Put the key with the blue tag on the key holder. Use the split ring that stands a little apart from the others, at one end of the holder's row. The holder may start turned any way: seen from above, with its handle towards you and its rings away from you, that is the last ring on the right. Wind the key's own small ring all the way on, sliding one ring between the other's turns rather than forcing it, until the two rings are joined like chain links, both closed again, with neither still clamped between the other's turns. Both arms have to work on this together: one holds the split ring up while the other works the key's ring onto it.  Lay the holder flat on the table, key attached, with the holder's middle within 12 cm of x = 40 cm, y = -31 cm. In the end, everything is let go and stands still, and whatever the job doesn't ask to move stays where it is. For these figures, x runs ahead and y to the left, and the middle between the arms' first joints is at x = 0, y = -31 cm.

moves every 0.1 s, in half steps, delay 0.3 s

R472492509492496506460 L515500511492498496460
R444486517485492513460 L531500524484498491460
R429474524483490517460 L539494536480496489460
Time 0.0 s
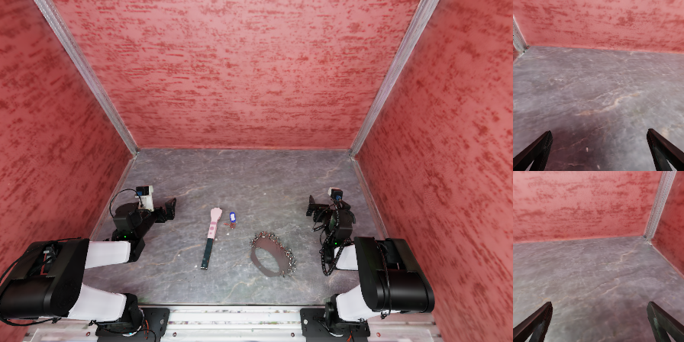C550 R568671361506524597600502493097 L411677363510539592599487495097

R423468514479492519460 L543486538479494490460
R426482498471494518469 L542494529473490489470
R427492485465494517487 L542502519470490492489
R432494469464496515500 L544500511468488493500
R434496458465498512500 L547496504468488495500
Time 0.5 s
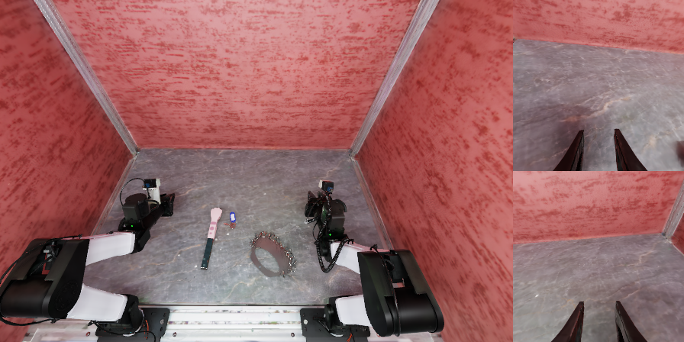C550 R554666364495532594600509502019 L419675368512547587598482496019

R438496448465498512500 L549496500468488495500
R443496442467500508500 L550490492467486498500
R449494436467500505500 L551488486468484500500
R452494431469500504500 L551490479468484503500
R459494426471502503500 L550492473472482505500
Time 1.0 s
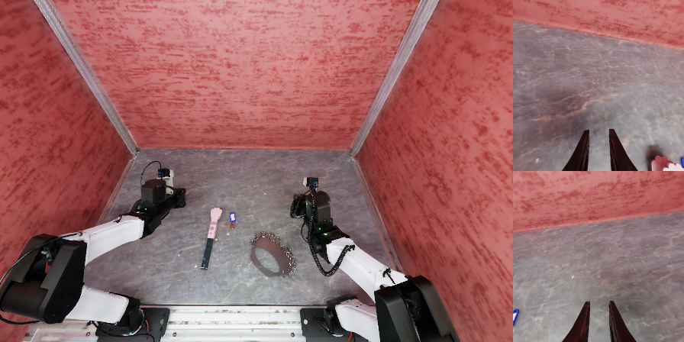C550 R539665357486549586598517507017 L431672371512560579598478502019

R466496422472502502500 L546492468476482507500
R469496419474502501500 L545490467478482508500
R473498419474502498500 L544490469486482507500
R473498419476502497500 L547490473492482506500
R476498419481502496500 L547492473496482505500
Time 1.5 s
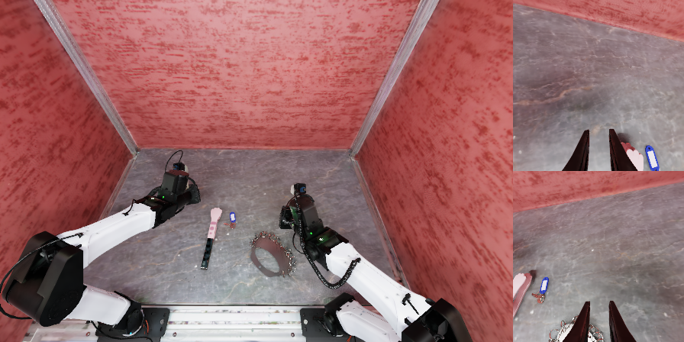C550 R527665343480564574598520509017 L445668367508571570598480509019

R479504420482502495500 L548502474499482506500
R483510422485504496500 L549508479502482506500
R485512428488504496500 L547514480503482508500
R493520430490504492500 L542524481502484511500
R504530432490506490500 L538528481502484511500
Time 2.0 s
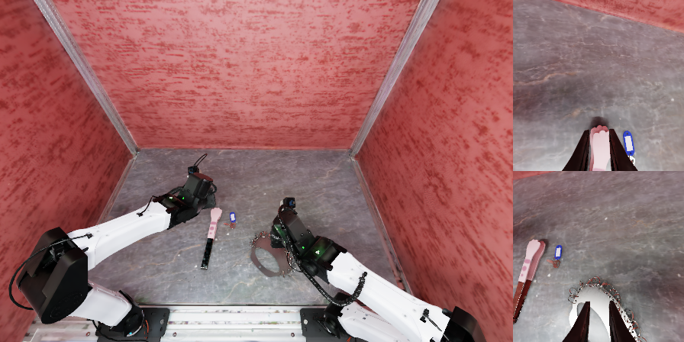C550 R520668328478574564597519512017 L457668361504573568597482514019

R514540432491506487500 L535530483502484511500
R528552435493506483500 L531536481504486512500
R535556437496504481500 L528538481505488514500
R537552445499504481500 L522538480505490514500
R532534466501506487500 L514524488505490511500
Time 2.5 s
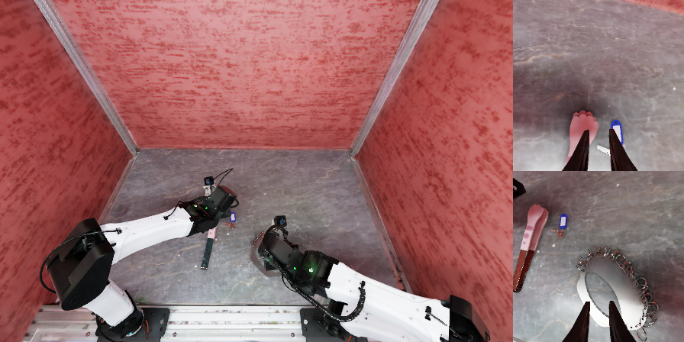C550 R515675311479580556598514516017 L469677355496574567598489519019

R533526477502508489500 L508516494505490511500
R532522483505506489500 L505512497507492510500
R531524481505504489500 L505514494505494511500
R530520484505504489500 L504516492504494509500
R528514491506504491500 L501514494504494509500
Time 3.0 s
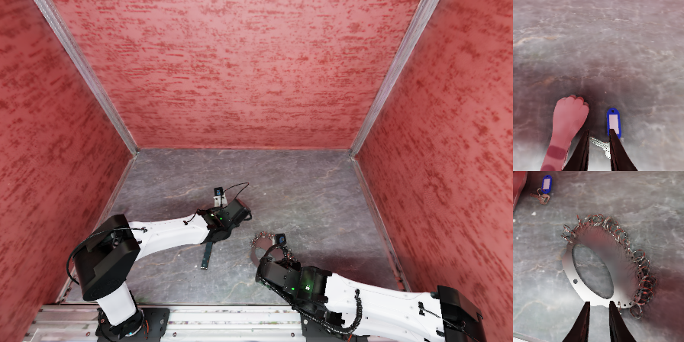C550 R518683303485583553598507518017 L473684351490574566598494521019

R524510493507504493500 L501510497504494509500
R524510493507504493500 L501508497504496509500
R523510494507502493500 L501506497504496509500
R524508496505502494500 L501504497503496508500
R522508497505502494500 L502504499503496508500
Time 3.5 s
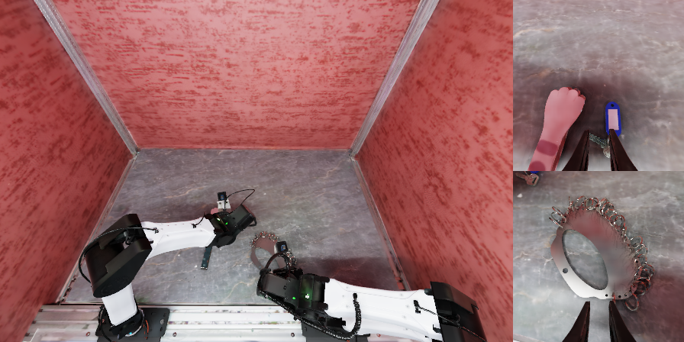C550 R521688299487584553598503519017 L474688349487574566598497522019

R519502499505504494500 L498500501503496508500
R516500501505504494500 L498498501503498508500
R515498504505504494500 L497496502503498508500
R516498506505504494500 L495494503505498507500
R515498504505502494500 L495494503505498507500
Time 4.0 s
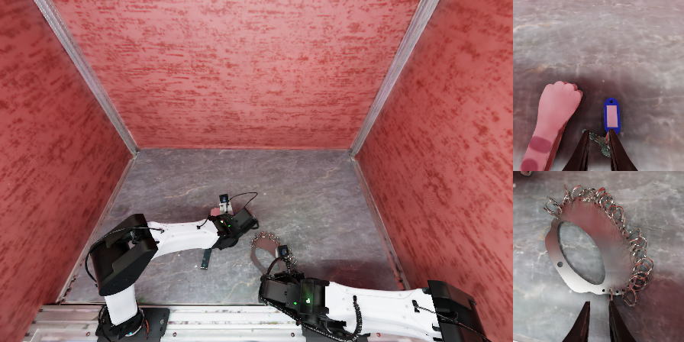C550 R522690297488584553598502520017 L475690348486574566598499522019

R515498504505502494500 L497496502503498508500
R512498504505502494500 L497496502502498506500
R509500503
R507500503 L494498499
hold
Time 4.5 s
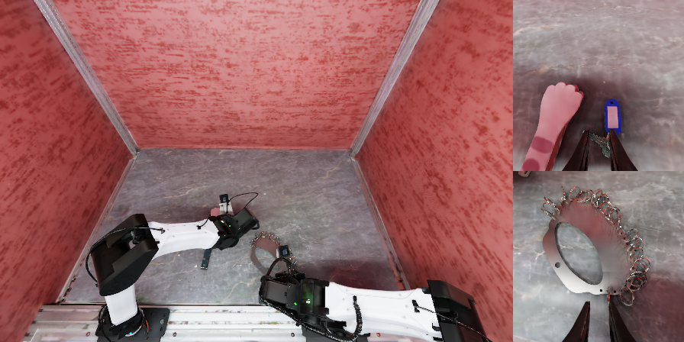C550 R523689297490583554598500519017 L475690348485572567597500522019

hold
hold
hold
hold
R501506497 L509502496
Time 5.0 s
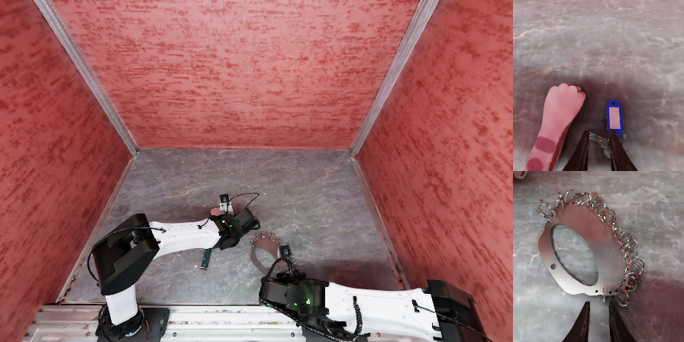C550 R524689298491583556598498518017 L474689348483572567597502523019

R504512495 L516504491
R504514495 L519506489500498500500
R501508497 L512508492
R494504499 L507508493
R494504499500500507500 L504508492
R496508498502500506500 L510506490
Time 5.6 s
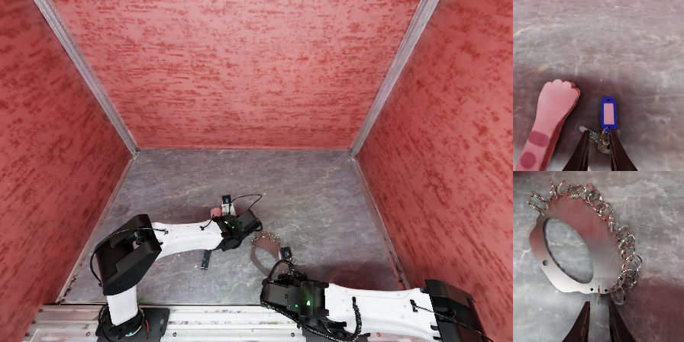C550 R526692297493583555598496518017 L477690347484572567597501523019

R496508498502500506500 L513506491
R492502498502500506500 L508506494
R491498501500500507500 L502504496
R489496502500500507500 L499504498
R491496501
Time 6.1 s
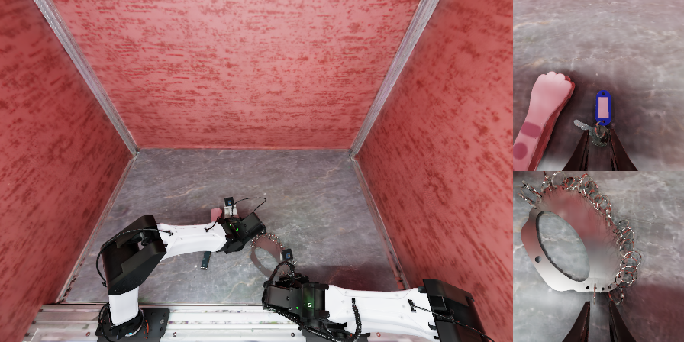C550 R527694296493583555598496518017 L479691345483572567597501523019

R491496501
R493496500
R493498500
R494498499
hold
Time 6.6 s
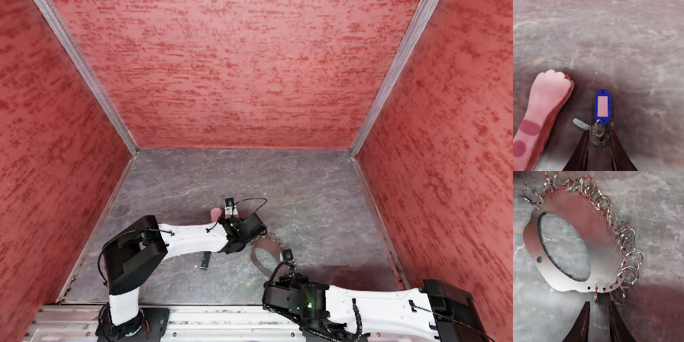C550 R527693296492583555598498518017 L479691345483572567597501524019

hold
hold
R498506501 L500506500
R496510505 L500512500
R498510504 L500512500
R499514506 L502514499
